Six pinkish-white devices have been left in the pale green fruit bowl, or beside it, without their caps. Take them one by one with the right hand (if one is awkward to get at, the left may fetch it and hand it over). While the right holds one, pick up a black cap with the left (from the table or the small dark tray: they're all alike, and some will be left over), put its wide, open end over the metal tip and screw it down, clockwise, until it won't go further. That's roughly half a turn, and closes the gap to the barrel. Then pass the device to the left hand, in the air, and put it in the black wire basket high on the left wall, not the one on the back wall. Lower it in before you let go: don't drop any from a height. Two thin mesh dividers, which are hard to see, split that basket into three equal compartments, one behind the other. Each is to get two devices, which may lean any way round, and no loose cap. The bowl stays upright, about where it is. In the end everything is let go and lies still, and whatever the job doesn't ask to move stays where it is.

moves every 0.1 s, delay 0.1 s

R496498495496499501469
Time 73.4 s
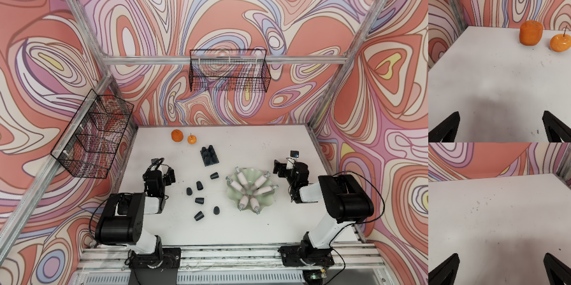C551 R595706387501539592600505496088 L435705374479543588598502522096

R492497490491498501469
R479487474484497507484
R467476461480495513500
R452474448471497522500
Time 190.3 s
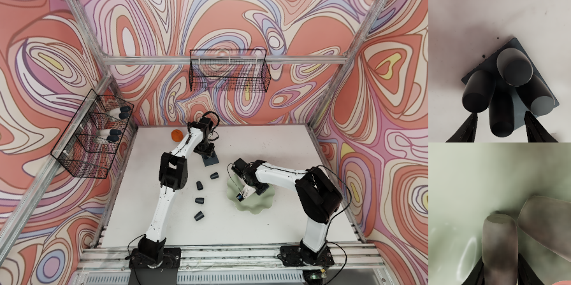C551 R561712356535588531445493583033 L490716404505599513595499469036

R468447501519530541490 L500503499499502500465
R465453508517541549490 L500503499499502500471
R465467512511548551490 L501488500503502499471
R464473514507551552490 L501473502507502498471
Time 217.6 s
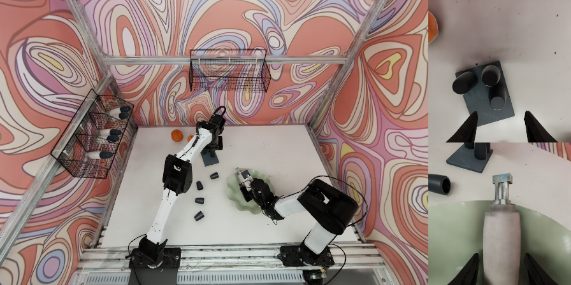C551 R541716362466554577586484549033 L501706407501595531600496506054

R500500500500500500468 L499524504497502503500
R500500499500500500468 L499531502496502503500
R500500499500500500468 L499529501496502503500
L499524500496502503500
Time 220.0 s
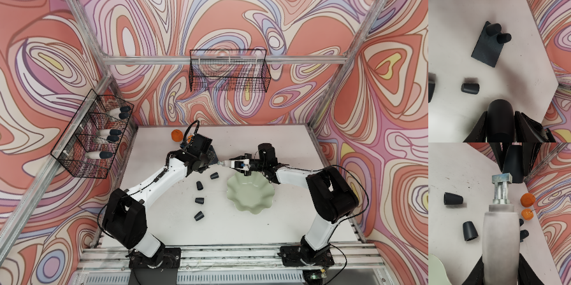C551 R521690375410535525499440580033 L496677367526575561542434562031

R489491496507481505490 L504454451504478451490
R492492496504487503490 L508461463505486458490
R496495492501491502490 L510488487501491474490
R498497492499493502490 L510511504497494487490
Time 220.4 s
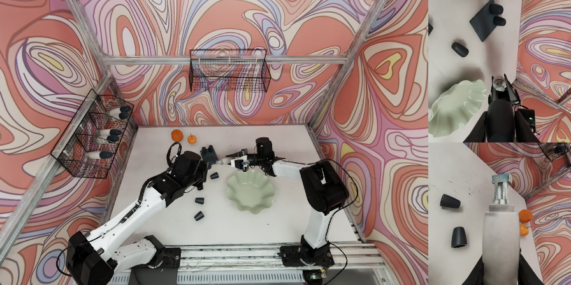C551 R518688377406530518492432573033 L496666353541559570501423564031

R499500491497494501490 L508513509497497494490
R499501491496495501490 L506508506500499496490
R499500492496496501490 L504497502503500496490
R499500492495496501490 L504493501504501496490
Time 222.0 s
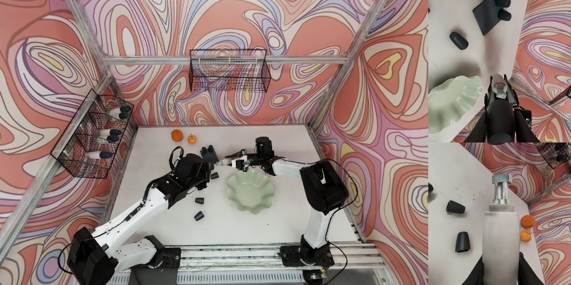C551 R518688375405529512490434575032 L500670357542559569495426567031

L520504522497501503500
L515513516496501504500
L510517510496501504500
L506510505498501503500
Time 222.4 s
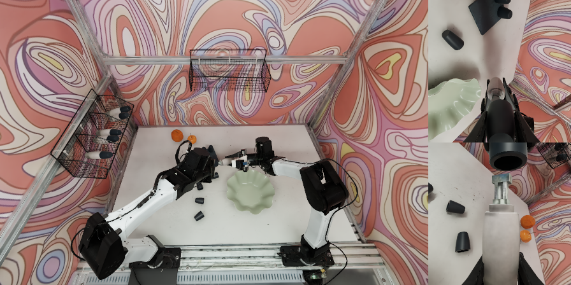C551 R518688375405529512490434575032 L503674361540564566498429570031

L505503503
L504500503
L504499502
L504499502
L504499502
L504499502
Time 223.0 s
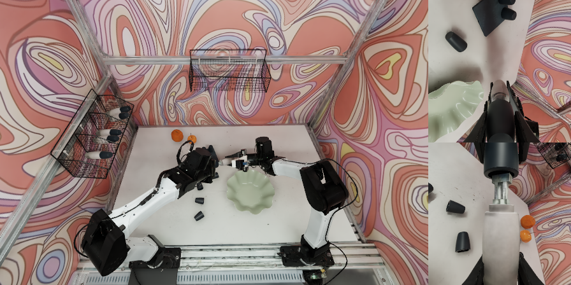C551 R518688375405529512490435575032 L504674361540564566499429570031

L503499502
hold
hold
hold
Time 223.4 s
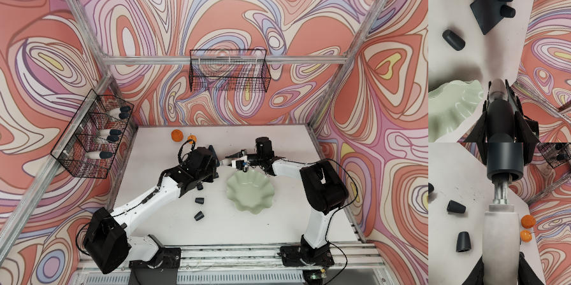C551 R518688375405529512490435575032 L505674362540564565500429570031

hold
L505506503498500501500
L510513506496501503500
L512515508496501503500
L510514507496500503500
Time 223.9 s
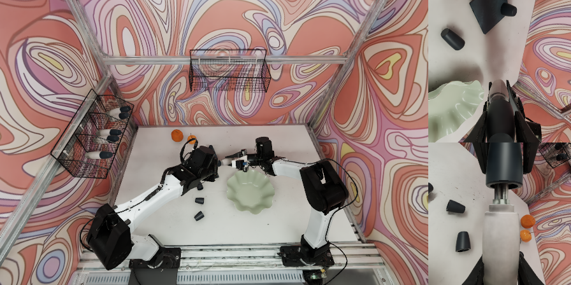C551 R518688375405529513490435575032 L508677364539567563502431572031

L509509505497501502500
L507508504
R499499499 L506507501
R497498497 L504506499
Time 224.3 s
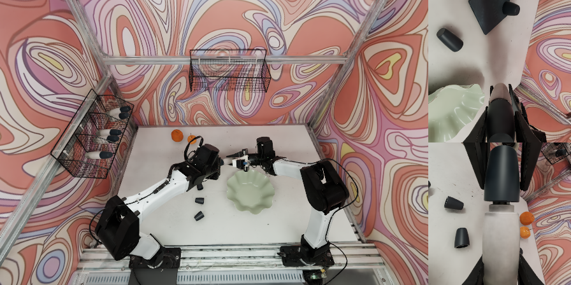C551 R519689376406530515491434575032 L509678366538568563502431572031

R496498496500497501490 L502504497498501500516
R496498496500497501490 L501503497499501500516
R497498496 L500502494498502497511
L498501492498503494500
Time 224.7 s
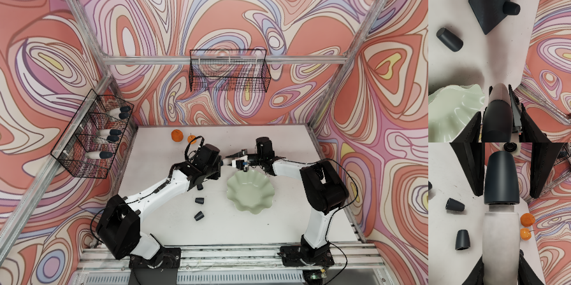C551 R518688375405529513490435575032 L509678366538568563503431573046

R502499502 L498500491498505491500
R502499503 L498499491497506488500
R502500503 L497496493498507486500
R501500503 L497495494498507485500
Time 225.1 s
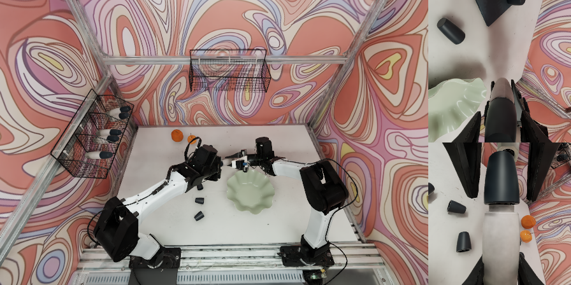C551 R518688374405529512489434575032 L510678364548565559500433574046

R501500502 L498499492498508485500
L498501492497508486500
L498499495498508486500
L498496497499507487500
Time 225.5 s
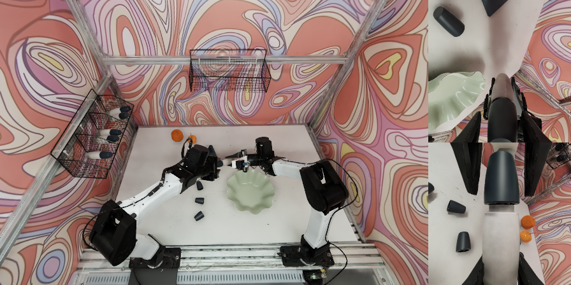C551 R518688375405529512489434574032 L509679364559560554497435576046

L498494497500505490500
L498495496500503493500
L498496496500502495500
L497498496500501496500
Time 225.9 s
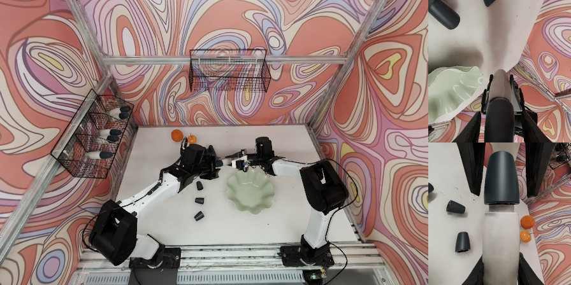C551 R518688375405529512489434574032 L510677365563557553496434575046

L496500496499501497500
L495500496
L495501496
L496501496
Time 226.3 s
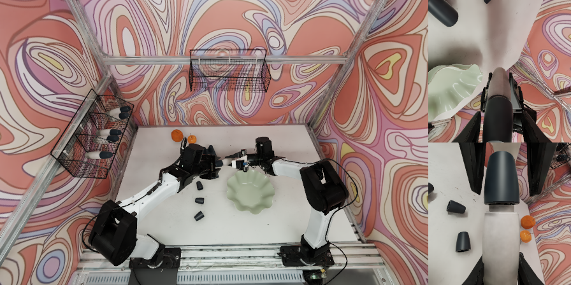C551 R518688375405529512489434575032 L509677364564556552495435576046

L498500497
hold
hold
hold
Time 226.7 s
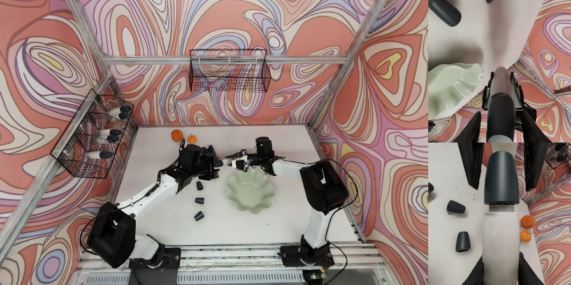C551 R518688375405529512489434575032 L509677364565555552495435576046

hold
L500501500500499500495
L500501500500499500495
L500501500500499500489
L500500500500499500489
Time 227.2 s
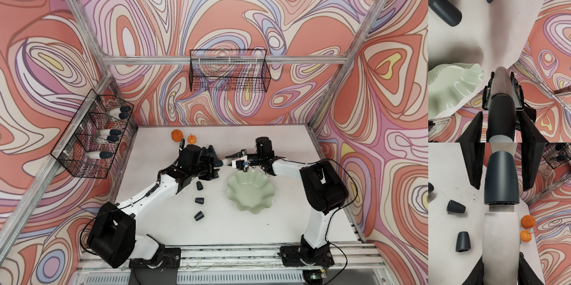C551 R518688375405529512489434575032 L509677363565555552495435576038

L500499500501500500489
L500500500500500500489
L500501500500500501489
L500501500500500501495
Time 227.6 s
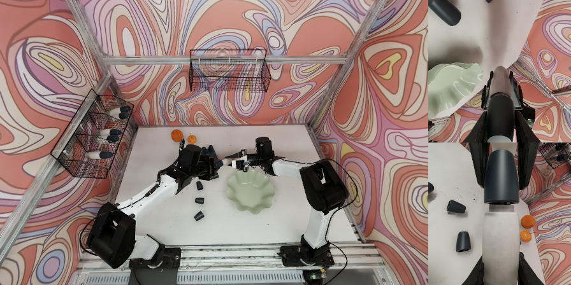C551 R518688375405529512489434575032 L509677364565555552494435576032

L500501500500500501495
L500500500500500500495
L500501500500500500505
R497499498 L504502506499500501500
R494497496498500500490 L509505511
R494498495 L508504512500501502500
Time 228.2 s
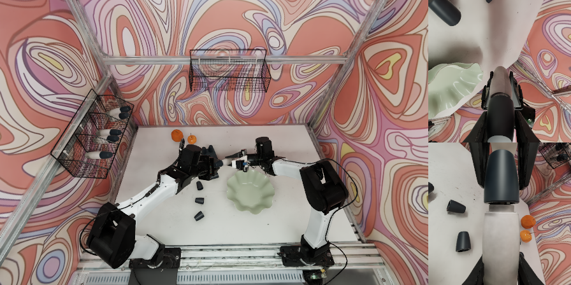C551 R518688375405529513490434575032 L509677364565555552494435576032

R496498496 L506503510502502503500
R493495493499497500490 L505501507513512511500
R492494491500495500490 L504500506524521520500
R492496490498494499490 L504500506538532531500
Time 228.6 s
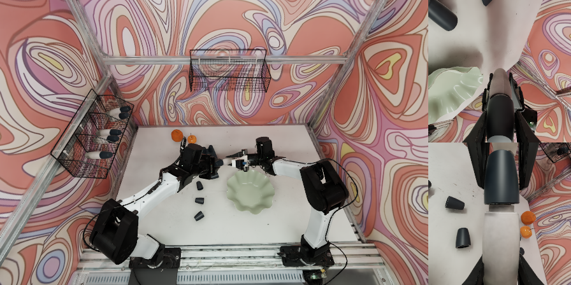C551 R519689376406531514490436576032 L509678365564556552504430571032

R491498489497493498490 L504500506548540539500
R493499490496493498490 L505500506553544543500
R496499492495494499490 L505499505554546544500
R497499491495494499490 L505499505555546544500
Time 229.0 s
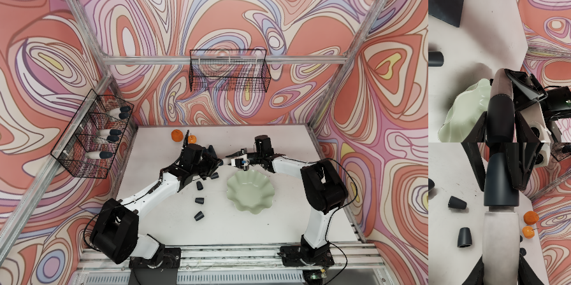C551 R518689376407534511486438577032 L509679366563557552553419525032

R498500492495494498490 L504498505555547544500
R498500492495494498490 L504498505555547545500
R498501492495494498490 L504498505555547545500
R498501492495494498490 L505498504555547545500
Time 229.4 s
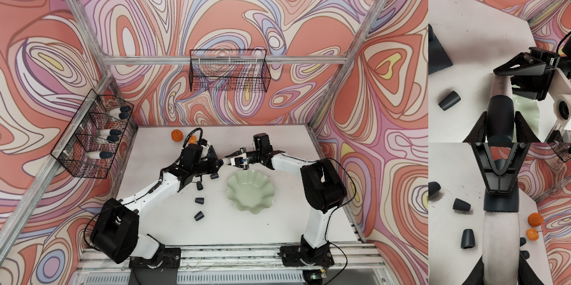C551 R518688375407537506482441579032 L509679366563557553578452460032

R499501492495495498490 L505498505555547544500
R499501492495495498490 L505498504556548545500
R499502491494495497490 L505499504556549546500
R498503491493495497490 L505499504557549547500
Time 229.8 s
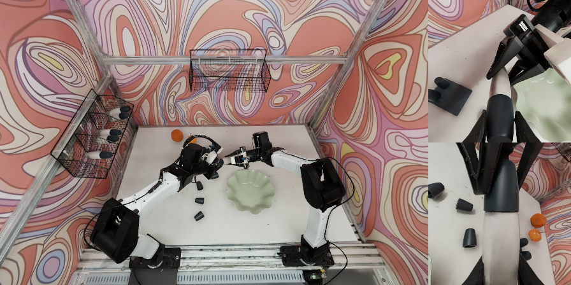C551 R518687376408538504479441578032 L509678367562557554559511420031

R499505489491495497490 L505499503558550547500
R500508487489495496490 L507499501559553549500
R501510486487495496490 L510498499561557551500
R501511486486495496490 L512497497562559552500
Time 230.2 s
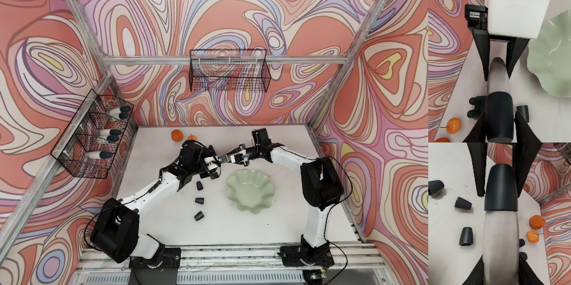C551 R518687377409541500474443578032 L507679368559557557510565425032

R501510487488495497490 L513497497562560552500
R501507488489495497490 L515496495556556547500
R500506489491496498490 L517496493550552542500
R499505490495496498490 L517497492536542531500
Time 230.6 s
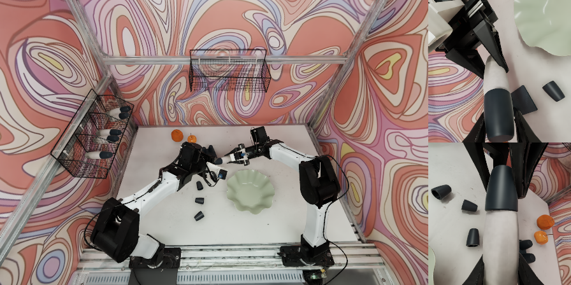C551 R518687376409542495471449581032 L506678370558555560461583460032

R499505492497498498490 L517499491522531520500
R499505492496499498490 L515500486512523512531
R499506492495499498490 L513501481507518507531
R498505493496499498490 L511501484502513503518
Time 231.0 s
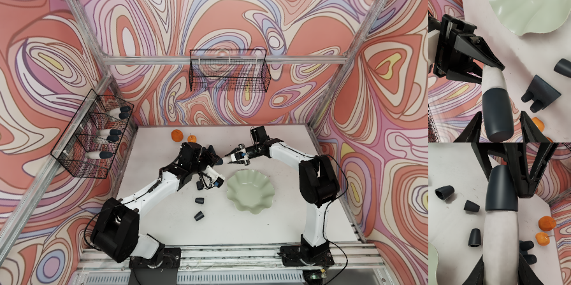C551 R518687376410542494471449581032 L508678368561555557445581480062

R498505494496499499490 L506500489500507500500
R498504495497499499490 L505500491499505500500
R499502497 L504501492499504500500
R499500498 L504502493499504500500
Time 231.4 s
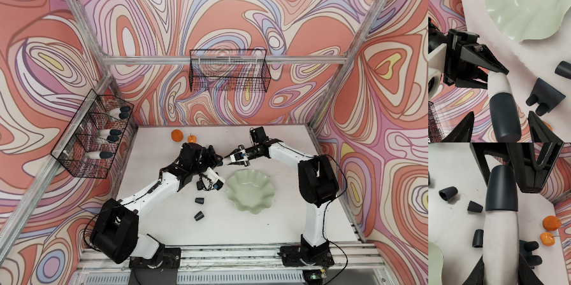C551 R518688374410543492469452582032 L508677367563555556444581483062

L504502493498504500500
L503502494498503500500
L502502495
L502500497
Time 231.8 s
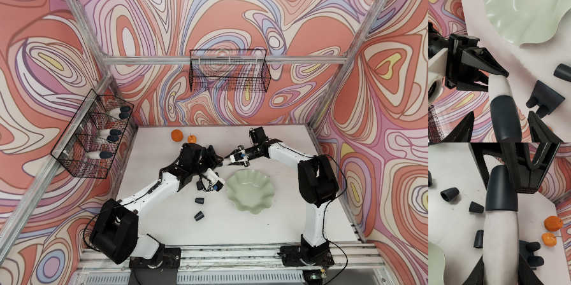C551 R518688374410543492469452582032 L509678365564556553443581484062

hold
hold
hold
hold
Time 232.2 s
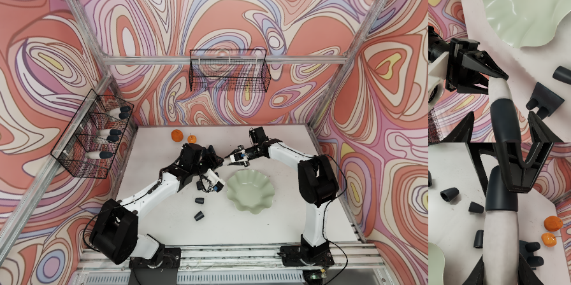C551 R518688374410543492469452582032 L510678365564556552443581484062

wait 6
L507504506498500500500
L514509511496500500500
L518514515495500500495
L518517517494500501495
L512511513496499500500
L508503510
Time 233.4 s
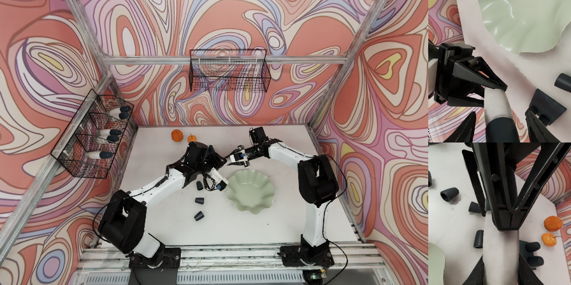C551 R518688374410543492469452582032 L514683368564560548441579480058

L502499506500499499460
L498498504501499499460
L498498504501499499463
L496501504500498501469
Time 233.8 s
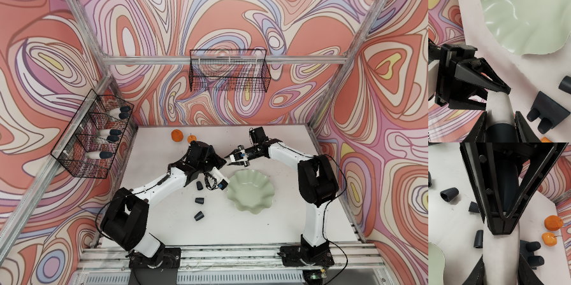C551 R518688374410544492469453583032 L515682368565559548443580481033

L497502504500499501469
L497502504500499501469
R500499500501500500529 L497501504
R500499500501500500529 L498501503
R500499500501500500525 L498501503
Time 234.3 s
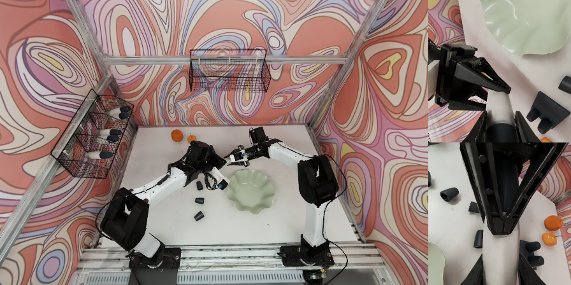C551 R518688374410544492469452582058 L515682368565559548442579480032

L499500504
L500499504
L500499504
L500499504
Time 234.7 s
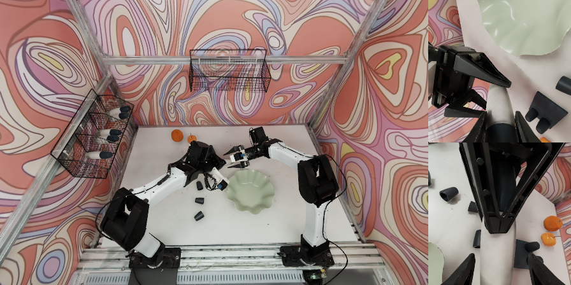C551 R518688374410543492469452582059 L514683368564560548442579480032

R506491497500499500505 L500498503
R511483495501498501505 L500498503
R522480497499500500500 L493493494499501500490
R530478499498502498500 L485489485498502501490
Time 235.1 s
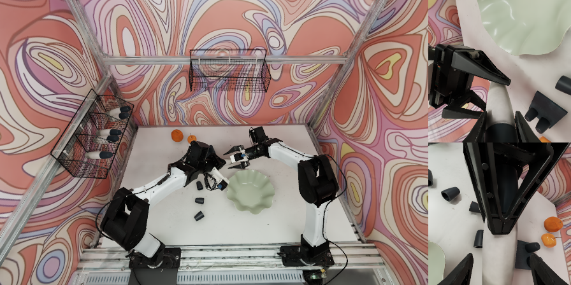C551 R519687374411544491468451581063 L514683368564560548442579480032

R543485501490515491500 L472474475495499500490
R550495499483526484500 L463458466494496498490
R549497499481536482500 L449452463488479493490
R547498503481541482500 L439456464480463489490
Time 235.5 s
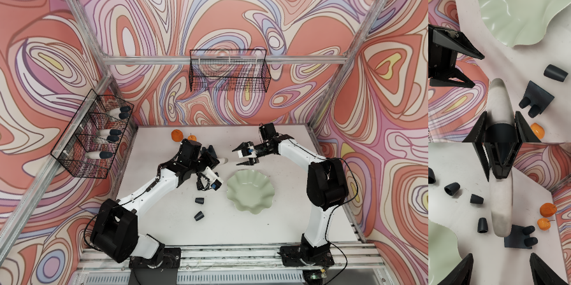C551 R531682375415552503479461590063 L503672363561560552444579474032

R541499504482545485500 L435465467475450482490
R538499506484547488500 L434473471473442478490
R538501505486549492500 L435479472474439473490
R539499507488551496500 L436480472477437471490
